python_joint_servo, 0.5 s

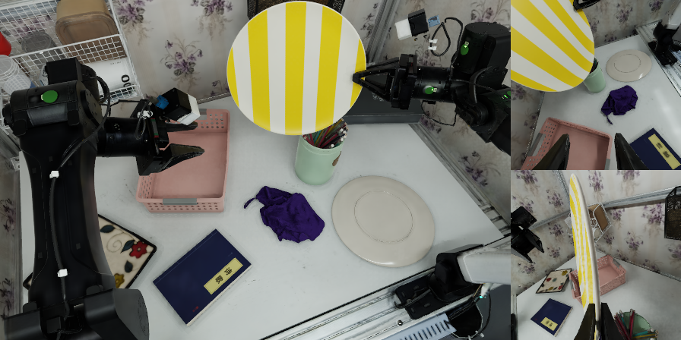R joints -6 70 65 -11 -54 5, 342 -196 360, 63 76 -14, 71 -64 -29, 4. L joints -6 103 117 -89 59 89, 327 129 340, 8 -86 -50, -96 7 -28, 42. Camera -50 161 779, 53 -20 -83, -36 -93 0
right.servo_j([-0.107, 1.216, 1.133, -0.191, -0.940, 0.089])
right.gripper.move(0.004)
left.servo_j([-0.105, 1.802, 2.048, -1.546, 1.026, 1.560])
left.gripper.move(0.042)

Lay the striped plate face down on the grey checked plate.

right.servo_j([0.068, 1.331, 1.228, -0.680, -0.957, -0.550])
right.gripper.move(0.000)
